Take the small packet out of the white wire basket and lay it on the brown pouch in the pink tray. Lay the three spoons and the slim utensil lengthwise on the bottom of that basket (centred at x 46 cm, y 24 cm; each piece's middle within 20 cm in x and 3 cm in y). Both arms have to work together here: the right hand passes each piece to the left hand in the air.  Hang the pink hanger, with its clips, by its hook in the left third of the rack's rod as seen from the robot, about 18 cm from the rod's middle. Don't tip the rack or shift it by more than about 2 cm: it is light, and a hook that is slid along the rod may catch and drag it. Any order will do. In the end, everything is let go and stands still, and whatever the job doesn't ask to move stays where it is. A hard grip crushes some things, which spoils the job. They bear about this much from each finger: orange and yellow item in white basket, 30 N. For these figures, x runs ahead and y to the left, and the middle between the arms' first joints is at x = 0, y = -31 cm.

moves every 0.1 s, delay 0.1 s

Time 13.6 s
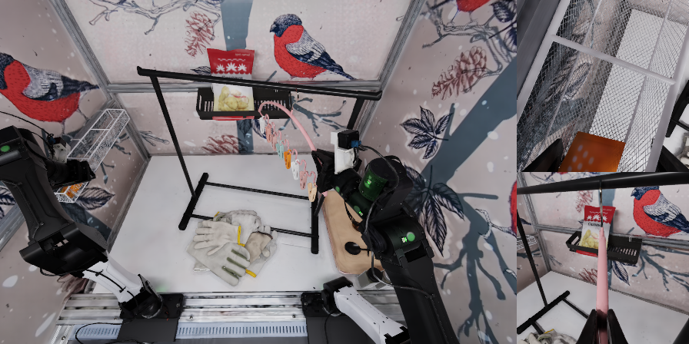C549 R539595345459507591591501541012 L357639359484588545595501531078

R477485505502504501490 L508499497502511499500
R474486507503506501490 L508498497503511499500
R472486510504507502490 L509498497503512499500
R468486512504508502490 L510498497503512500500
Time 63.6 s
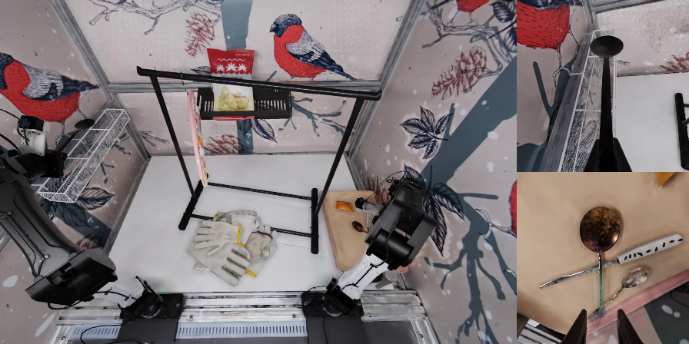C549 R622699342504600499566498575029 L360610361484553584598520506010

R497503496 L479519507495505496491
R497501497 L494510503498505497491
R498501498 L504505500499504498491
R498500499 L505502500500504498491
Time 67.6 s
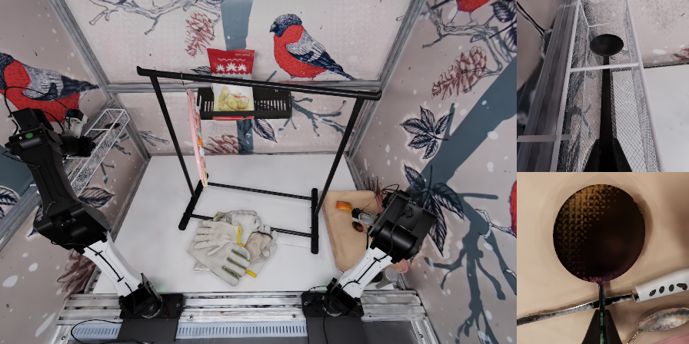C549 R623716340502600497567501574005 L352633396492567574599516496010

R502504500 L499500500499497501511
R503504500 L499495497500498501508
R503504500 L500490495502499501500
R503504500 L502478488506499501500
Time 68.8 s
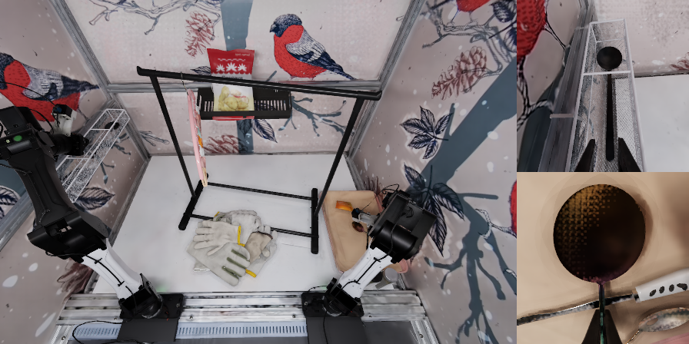C549 R623716340502600497567501574005 L353623390489561579598517501020

R503504500 L502488496504501501500
R503504500 L501488496504501501500
R502504500 L502489496503501501500
R502504500 L502492497
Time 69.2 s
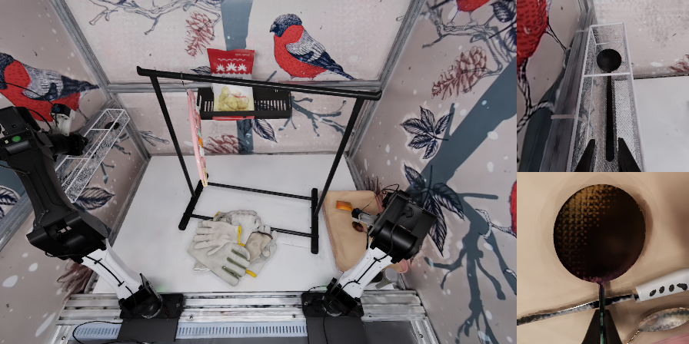C549 R623716340502600497567501574005 L353622390489559580599517501020

R503504500 L502495499
R503504500 L501497500
R503504500
R503504500
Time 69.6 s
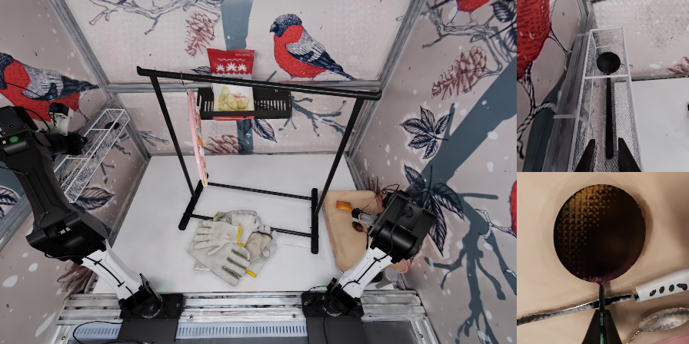C549 R623716340502600497567501574005 L354621389490558581599517500020

R502504500
R503504500
R502504500
R502504500 L500502500
R502504500 L500503500
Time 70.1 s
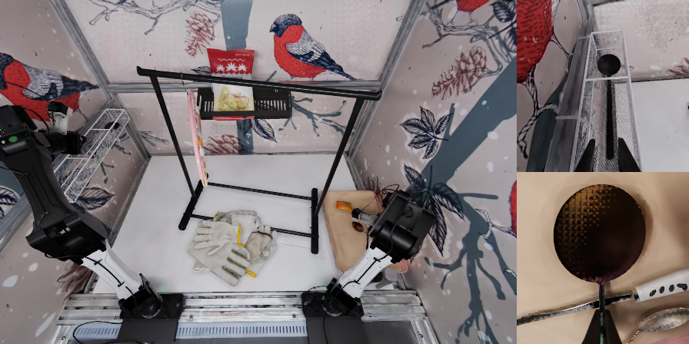C549 R623716340502600497567501574005 L354620389489557581598518500020

R503504500 L500503500
R503504500 L500503500
R503504500 L500502500
R503504500 L500503500
R503504500 L500503500
R503504500 L500503500
R502504500 L500503500
R501496500 L519500494498501500505
R499488500 L539497488498502499505
R494476499 L560495478498503500500
R489463499 L573489472499504501500
R479452501502504499495 L574493467500503501500
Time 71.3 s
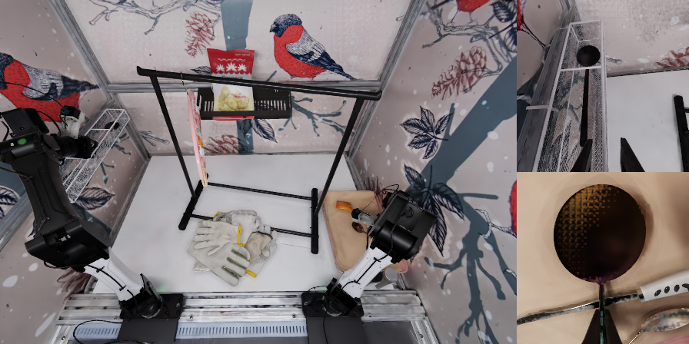C549 R622715338501600495567503574005 L367622384494561579599516495025

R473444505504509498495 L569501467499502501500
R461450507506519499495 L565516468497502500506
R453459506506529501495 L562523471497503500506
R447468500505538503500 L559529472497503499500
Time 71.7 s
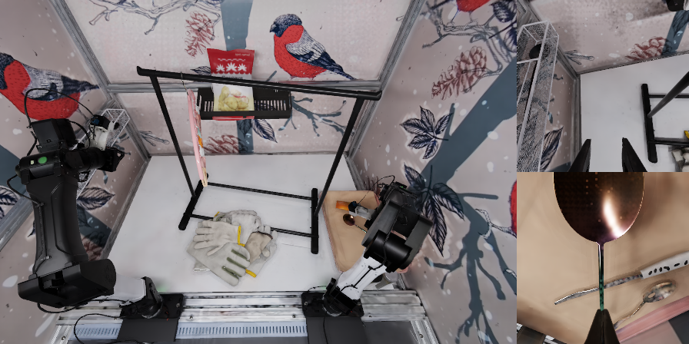C549 R614702340503600498573499568001 L394623371501563578598516485029

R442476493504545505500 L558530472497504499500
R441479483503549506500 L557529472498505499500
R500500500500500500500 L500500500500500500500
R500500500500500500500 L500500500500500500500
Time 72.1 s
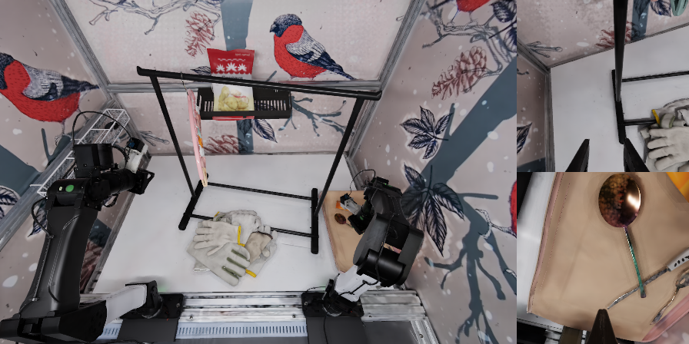C549 R598696337501600499592499540000 L416633359512567574595514472030

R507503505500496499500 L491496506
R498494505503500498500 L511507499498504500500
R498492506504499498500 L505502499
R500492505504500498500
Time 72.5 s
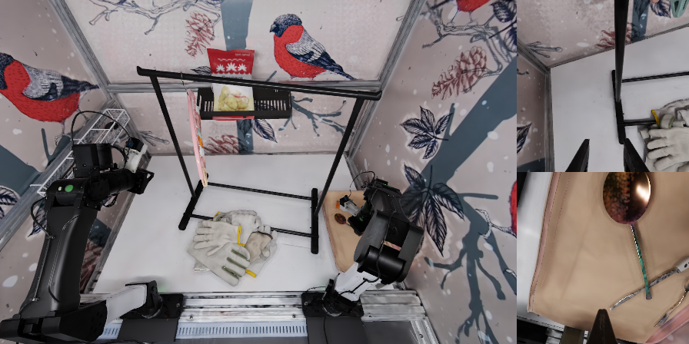C549 R599699337500600496591502542000 L414632360511566574595514474030

R501492505504500498500
R501492505504500498500
R500493505504500498500
R500495504
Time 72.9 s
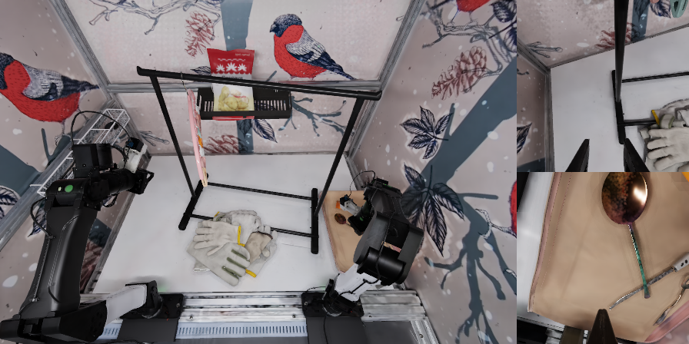C549 R599697337501600498591500542000 L414632360511566574595514474030

R501498503
hold
hold
hold
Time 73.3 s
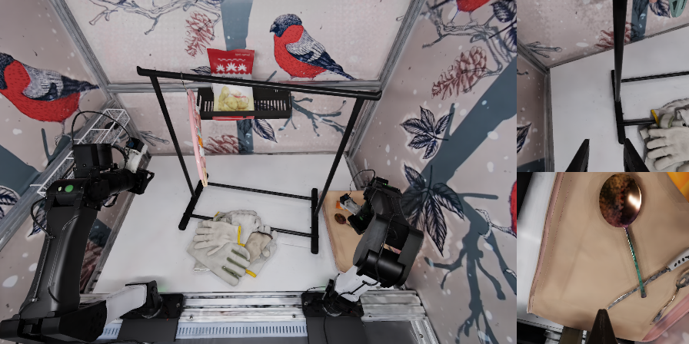C549 R599696338502600500591498542000 L415632360511566574595514473030

hold
hold
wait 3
R503507509499493501514 L514507490500502500506
R507514518499486502510 L530514481500505500506
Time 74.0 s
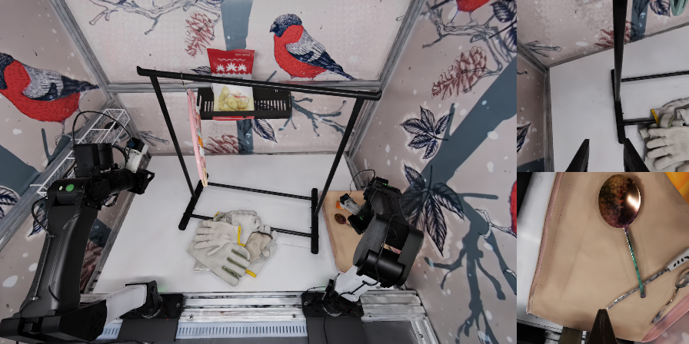C549 R599697338502600500591498542001 L415633360511567573595514473031

R511524528499478502524 L543523468500508498500
R514528534500473503516 L545524462502507497500
R513531533502475502509 L544525461504507496500
R511532529503478502500 L545527463504507495500
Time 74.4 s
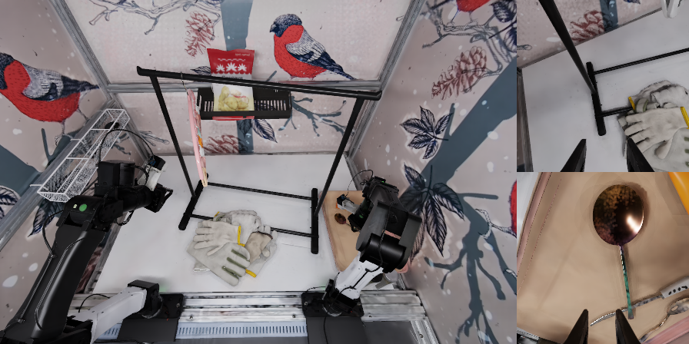C549 R602704344500600496582502557026 L432642348523569568590512457036

R506531521503484502500 L544529465504507493500
R503529516503489502500 L544529467504507492500
R501522511503493502500 L544529469504507491506
R498518506502496502500 L545527471503507491506
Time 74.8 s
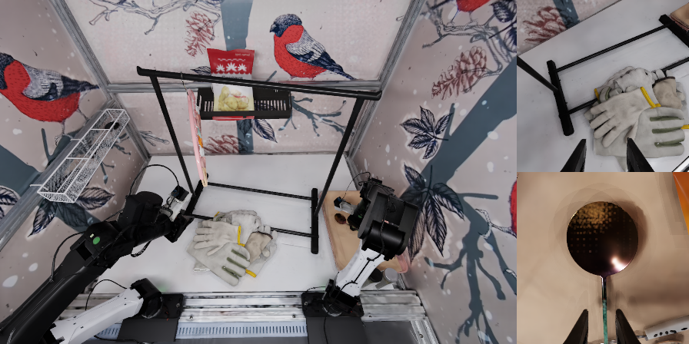C549 R605713349500600497574502568026 L447653334537569563581510442036

R496514502501497502500 L547526472503507490500
R495511500500498503500 L548524471503507489500
R496509499499498503500 L547523470504506489500
R495508498499498503500 L546521469504505489500
